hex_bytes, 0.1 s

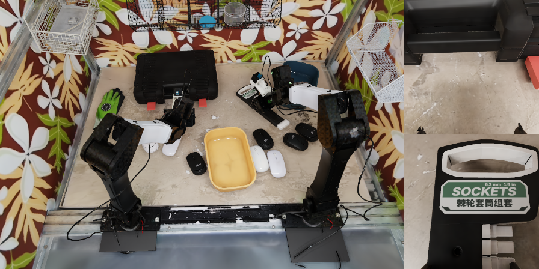R 214 817 645, -35 82 45, 81 2 58, 56. L -108 800 592, -5 59 80, 100 3 4, 64. Camera 869, -2 86 52, 100 2 0

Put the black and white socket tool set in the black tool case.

7B67F977E84880D7A999B8027F27FE80581180252D
